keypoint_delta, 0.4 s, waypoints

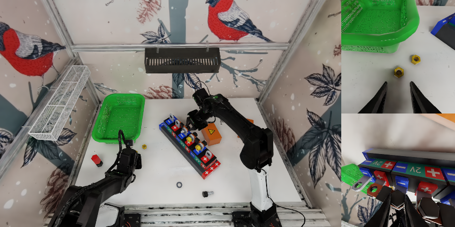R 97 738 519, -43 90 8, 53 33 -78, 24. L -198 845 410, -4 64 77, 100 0 5, 42. Camera 887, 0 77 64, 100 0 0

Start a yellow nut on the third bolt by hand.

R500502500509506480484491517 L496534527512497500503499503
